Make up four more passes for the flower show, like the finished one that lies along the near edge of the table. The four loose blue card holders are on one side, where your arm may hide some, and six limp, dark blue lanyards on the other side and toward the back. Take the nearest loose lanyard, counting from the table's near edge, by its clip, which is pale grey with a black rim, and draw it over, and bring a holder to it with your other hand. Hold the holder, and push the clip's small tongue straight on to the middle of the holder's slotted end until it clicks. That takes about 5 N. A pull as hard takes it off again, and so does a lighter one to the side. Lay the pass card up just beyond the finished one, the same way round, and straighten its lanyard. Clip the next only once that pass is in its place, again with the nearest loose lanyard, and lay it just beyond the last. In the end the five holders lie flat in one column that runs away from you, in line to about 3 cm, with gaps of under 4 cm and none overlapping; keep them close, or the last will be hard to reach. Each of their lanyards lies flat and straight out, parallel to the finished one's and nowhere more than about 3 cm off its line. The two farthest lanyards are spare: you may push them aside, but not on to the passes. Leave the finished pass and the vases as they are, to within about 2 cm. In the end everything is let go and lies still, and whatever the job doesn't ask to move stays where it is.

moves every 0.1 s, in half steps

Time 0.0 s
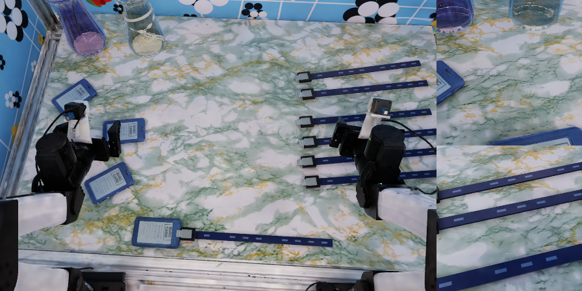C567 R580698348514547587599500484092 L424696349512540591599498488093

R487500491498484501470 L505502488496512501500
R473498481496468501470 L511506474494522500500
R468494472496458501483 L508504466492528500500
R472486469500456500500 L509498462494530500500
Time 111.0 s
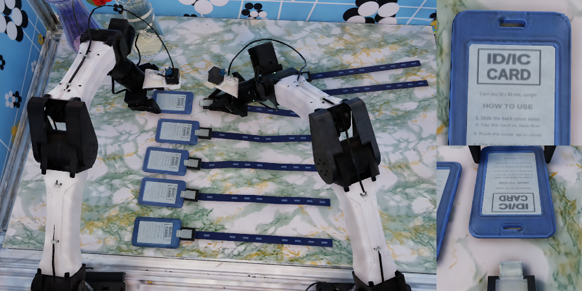C567 R489715372416554504506502600029 L456716374545589496494498400068

R495502504 L502492501
L502492501
L504492501
L504492501
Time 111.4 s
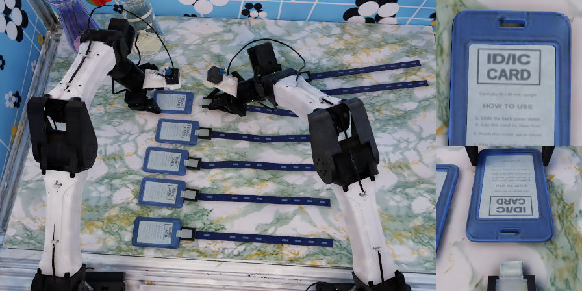C567 R489715372416554505506501600029 L456716374545589496494499400068

L504492501
L502492499501500498514
L502492499501500498512
L502492499500500500509
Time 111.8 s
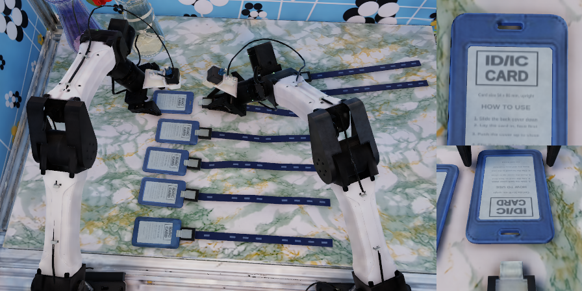C567 R489715372416554505506501600029 L456716374546589496494498400080

L501494502
L499494502
L499494502
L503494503502502485500
L509492501501504470500
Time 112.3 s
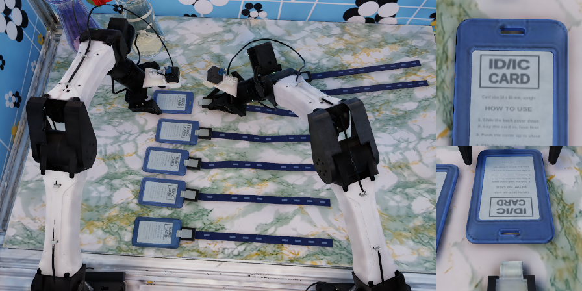C567 R489715372416554505506501600029 L457715374548587496494499400079

L508496500499504463500
L499502498498502459500
L495510497496502459500
L496518495496502459500
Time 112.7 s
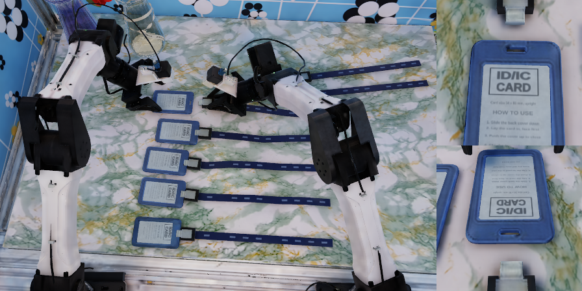C567 R489715372416554505506501600029 L457711375564577497495501400079

L500522494496504459500
L503534491494504460500
L503540489492504459500
L501544489490502459500
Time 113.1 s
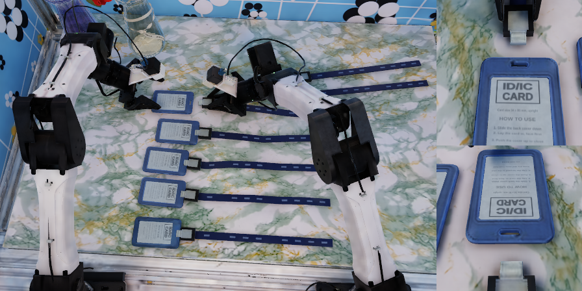C567 R489715372416554505506501600029 L457710375577564497495502400079

L501544489491502469500
L501542489492502480500
L501534491494502487500
L501532491493502492500
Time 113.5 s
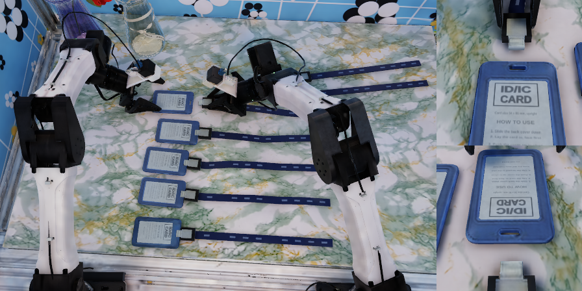C567 R489715372416554505506501600029 L457711375582557497495502400079

L499534490494502495500
L497536490493502496500
L497536490493502496500
L497536490493502496500
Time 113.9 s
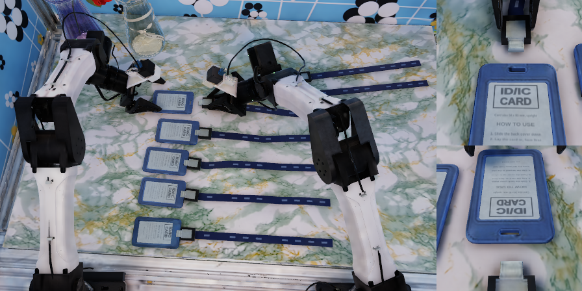C567 R489715372416554505506501600029 L458712375583556496494502400079

L497532490493500498500
L496520493
L497506497
L498502499
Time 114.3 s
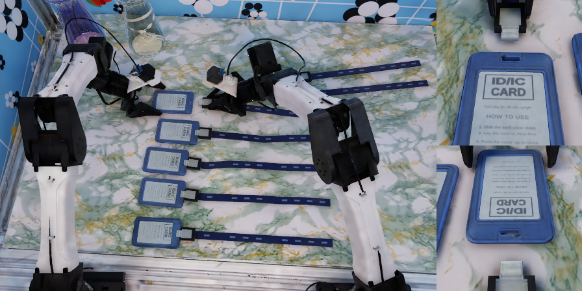C567 R489715372416554505506501600029 L457715374583555494494499400079

hold
hold
hold
hold
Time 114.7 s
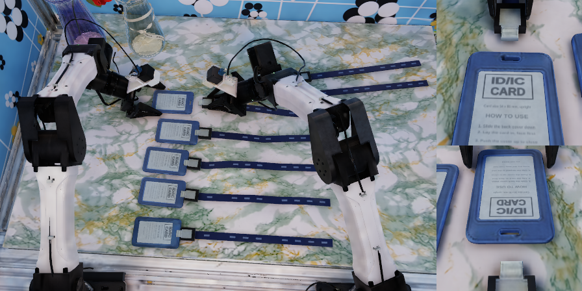C567 R489715372416554505506501600029 L457716374584554495494499400079

hold
hold
hold
L500500500501500504474
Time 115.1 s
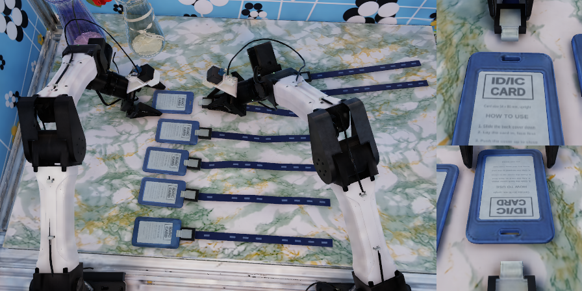C567 R489715372416554505506501600029 L457716374584554495494500400074

L500500500501500504474
L499498498499500502486
L499498498499500504486
L499498498499500504486
R491502499 L498498499498500507490
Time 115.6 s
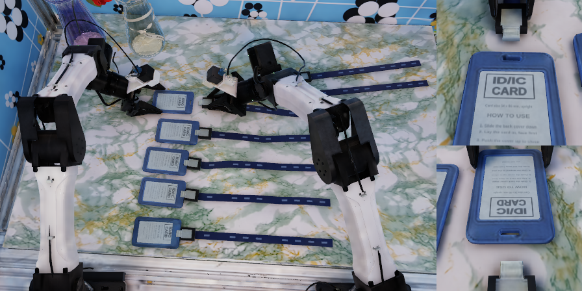C567 R489715372416554505506501600029 L457716374584554495494500400068

R485502498 L494496500499500511490
R477504499 L494496502499500511490
R470502499 L494496502499500509490
R466502498 L496498501500500506490
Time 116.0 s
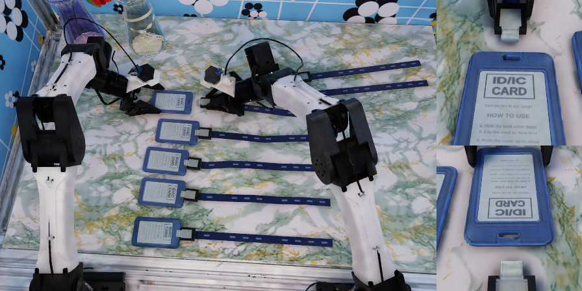C567 R487715372416555505507501600029 L457715374583556495494500400068

R468504499
R467504495501498502490 L500504500499500504490
R466506492499496504490 L503508497497502505490
R453510475500490506490 L515522487494504506490
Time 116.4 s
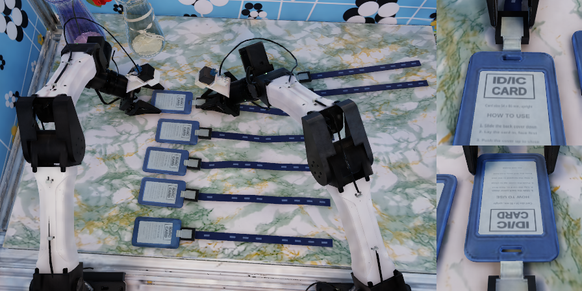C567 R484715372417555505506501600029 L457715374582556495494500400068

R437512458499484509490 L527536479489508505490
R418518437498484507490 L542554466485512507490
R395522415496482507490 L556572452481516506490
R376526396495482506490 L565590440477518507490
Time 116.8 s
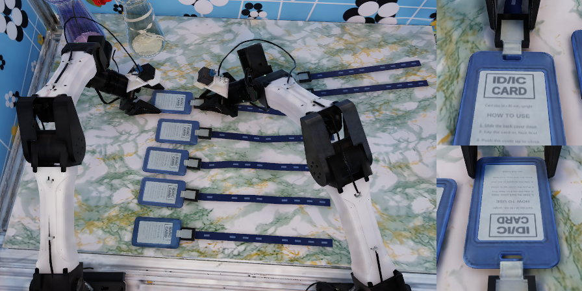C567 R483715372416554506507501600029 L457715374582557495494499400068

R358530378494484502490 L577602429473520508490
R351530368494464508490 L581608423471522507490
R344532359495440518490 L586610419469524507490
R346532359496422528490 L586610419469524507490
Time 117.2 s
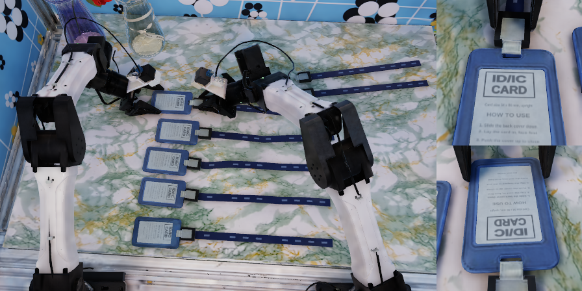C567 R482715372418556508510501599029 L457716374581558495494499400068

R348530356496412535490 L584608420469524507490
R500500500500500500490 L500500500500500500490
R500500500500500500490 L500500500
R496498493503508497490 L511506495
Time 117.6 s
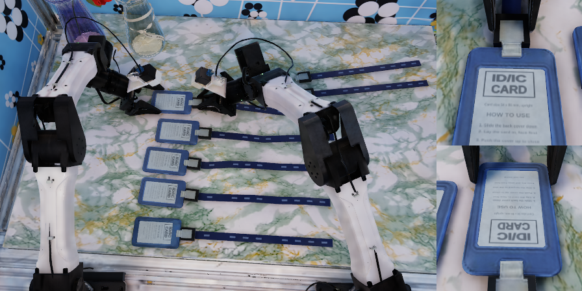C567 R482716372416555504505500600029 L457716374581559494494499400068

R492500494 L511508495
R491500492 L509508495
R491500492 L509508495
R491500492 L511508495
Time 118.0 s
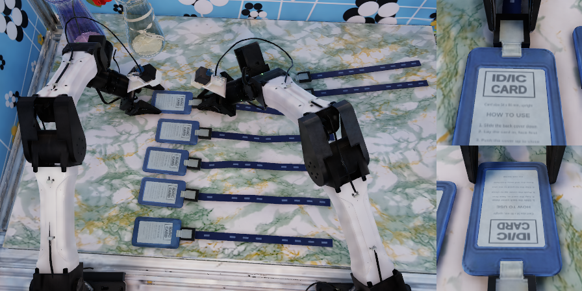C567 R482716372417555504506501600029 L457716374581559494494499400068

R491500492 L509508495
R491500492 L509506495
R493500492 L509506495
R493500492 L509506495500502500514
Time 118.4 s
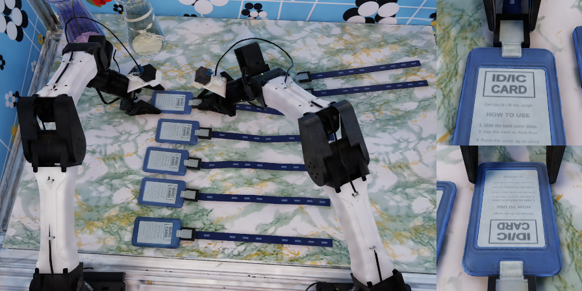C567 R482716372417555504506501600029 L457716374581559495494499400069

R493500492 L509506495500502500513
R493500492 L507506496498502501510
R493500492 L502506499
R493500492 L494506502
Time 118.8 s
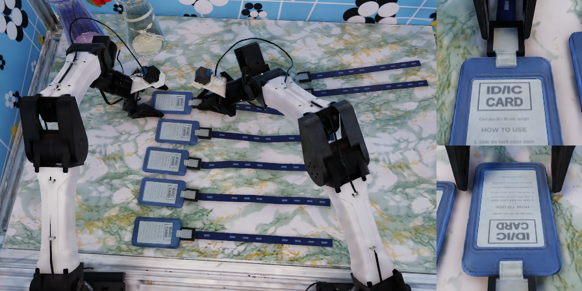C567 R482716372417555504506501600029 L459716373581559493492500400080

R493500492 L492506502
R493500492 L492506502
R493500492 L492504502
R493500492 L492506502
R493500492 L492506502
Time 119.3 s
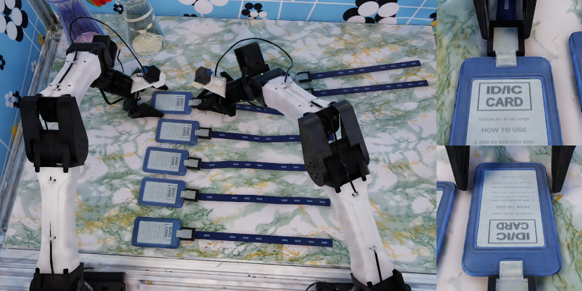C567 R482716372417555504506501600029 L459716373580559493492500400080

R493500492 L492504502
R493500492 L492504502
R493500492 L494504502
R493500492 L498506501
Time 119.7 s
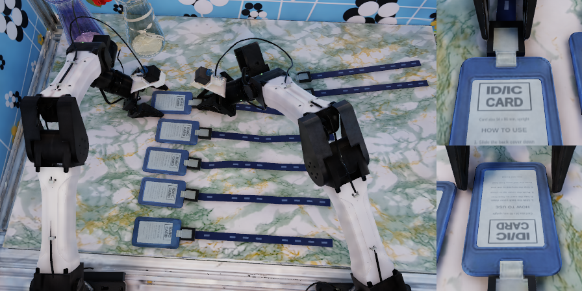C567 R482716372417555504506501600029 L459716373580559493492499400080

R493500492 L498506501
R493500492 L498504501
R493500492 L498504501
R493500492 L498504501
R493500492 L498504501
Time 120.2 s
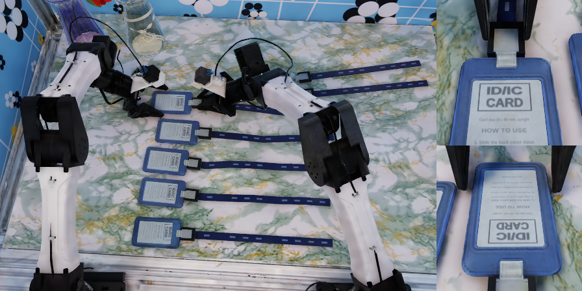C567 R482716372417555504506501600029 L459716373581559493492499400080

R493500492 L498504501
R493500492 L498504501
R493500492 L498504501
R493500492 L498504501
R493500492498500499516 L498504501
R493500492499500498516 L498504501
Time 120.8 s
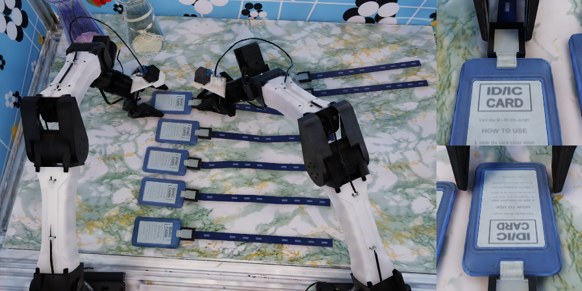C567 R481716372417555504505501600036 L459716373581558493492499400080

R494500494499500498513 L498504501
L498504501
L498504501
L498504501
R503482503501500504500 L503484503506500500500
R503462510504502505500 L507462508510500499500
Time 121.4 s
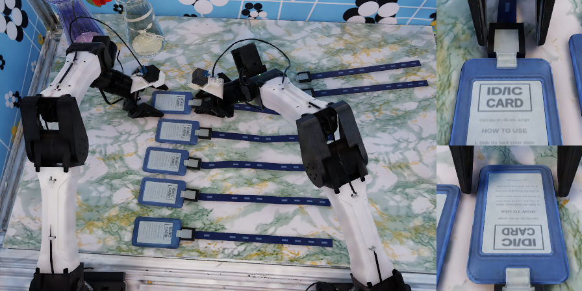C567 R480716371417556504505500600043 L459716373581558493492499400080

R510438512507500508500 L500438513515498495500
R517412514510500512500 L490410516519496492500
R541384512512500513500 L468388518523492493500
R563356514515500514500 L447364518524488495500
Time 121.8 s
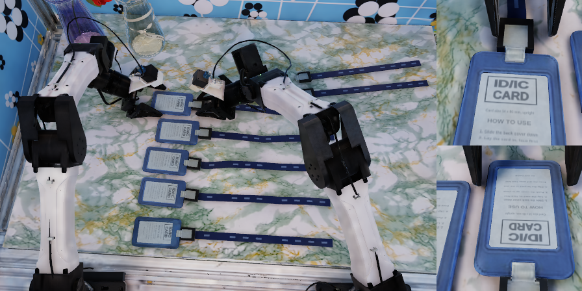C567 R482715368419558502506504600043 L456715373581559495495499400080

R548360521520498517500 L427354520525484492500
R535370533525498520500 L422354518525482492500
R518396532523496520500 L452378506520488492500
R507418523518494519500 L485404498516496491500
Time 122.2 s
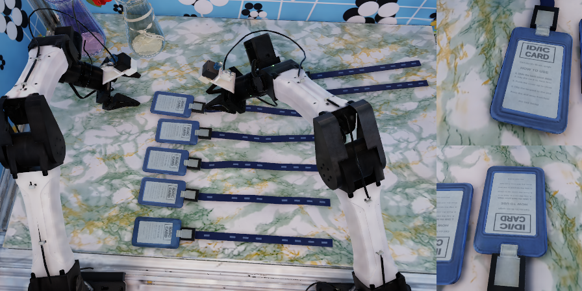C567 R488707369419559505508503600043 L442706376580560507506504400080

R504422522518494519500 L510418497514502490500
R501418525520494519500 L520420498515506489500
R498422521520494519500 L520420498515506489500
R498428521519496515500 L520420498515506489500
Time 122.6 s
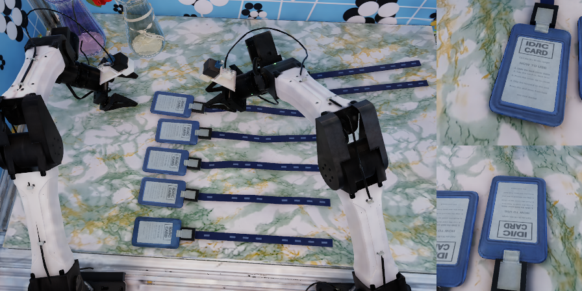C567 R488703370417555504506501600043 L442705376580560507506503400080

R499446519514498512500 L519422501516504491500
R498470513509500508500 L516426504516504491500
R495494506 L512444505514502492500
R498508499 L505474503506502494500
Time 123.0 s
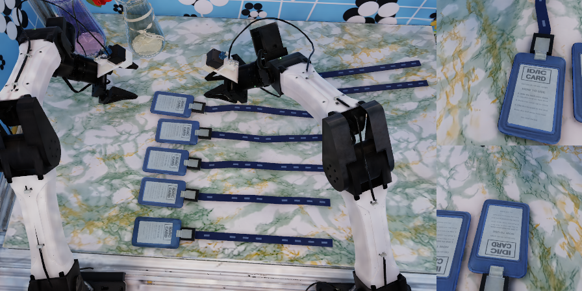C567 R488696372414550507505494600043 L444695376582557510505510401080

R499512498
R499512498 L498510501
R499512496 L497514503
R499512496 L497514503
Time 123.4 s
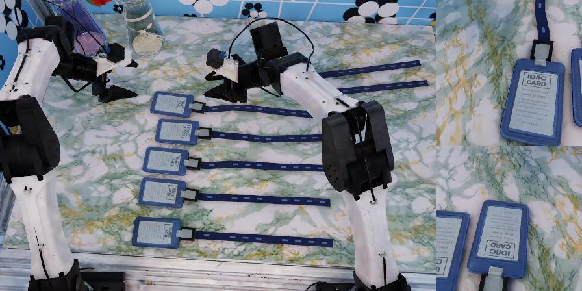C567 R488696372414550507505494600043 L444694376582556510504511401080

R501512498 L497514503
R504512499 L498516501
R502512499 L499520498
R501512498 L499518498
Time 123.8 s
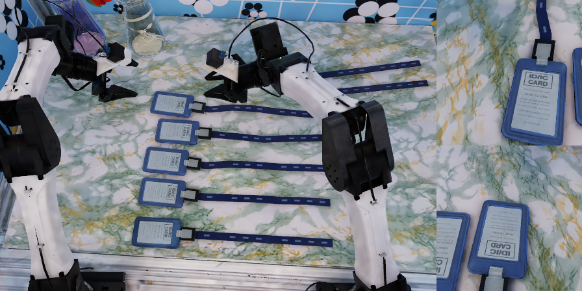C567 R488696372414550507505495600043 L444694377582556510504511401080

R501512498 L499512498
R504512499 L499506498
R502510499
R502508499
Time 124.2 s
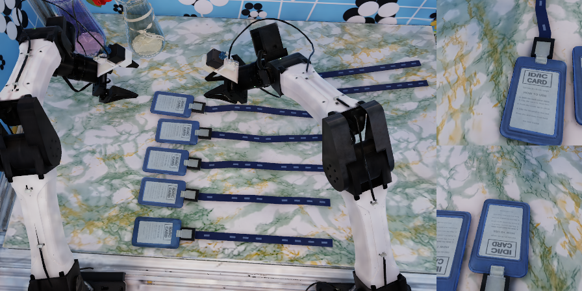C567 R488696372414550507506495600043 L444695376582556509504510401080

R500508500
R502506501
R501504502
R500504500
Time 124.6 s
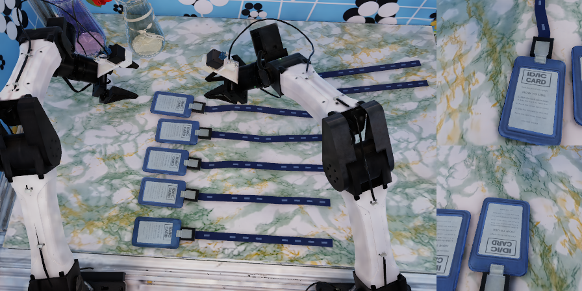C567 R488697372414551507506495600043 L444696376582556509504510401080

hold
hold
hold
hold
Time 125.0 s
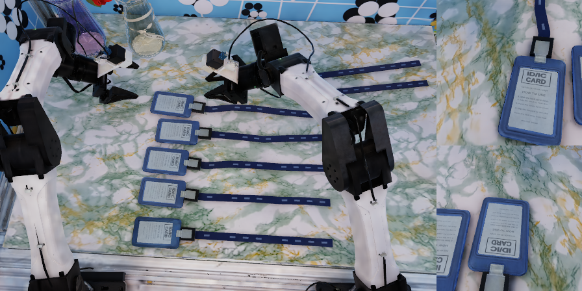C567 R488697372414551508506495600043 L444696376582556509504510401080

hold
hold
hold
hold
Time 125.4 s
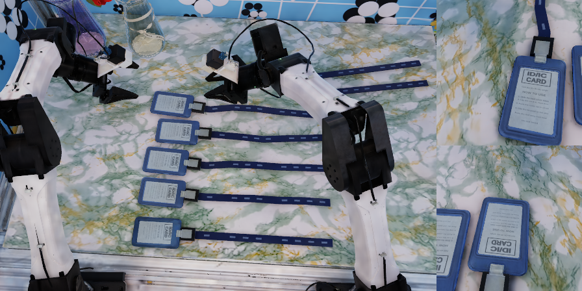C567 R488697372414551508506495600043 L444696376582556509504510401080

hold
hold
hold
hold
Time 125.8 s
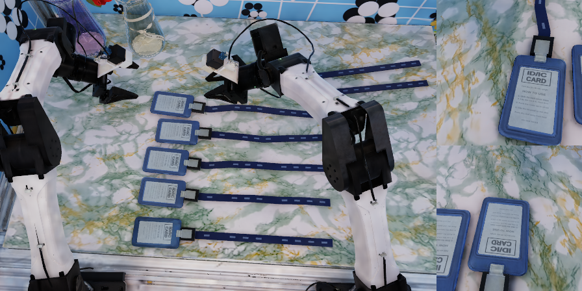C567 R488697372414551508506495600043 L444696376582556509504510401080

done
